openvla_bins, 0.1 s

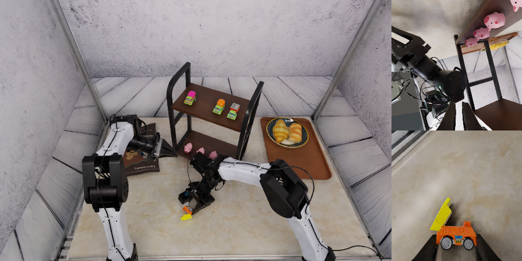R -20 303 892, -52 80 31, -60 -59 53, 42. L -87 88 867, 89 32 34, 12 -86 49, 7. Camera 893, 0 -67 -74

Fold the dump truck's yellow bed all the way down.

123 117 130 148 122 132 92 128 128 128 128 128 128 16
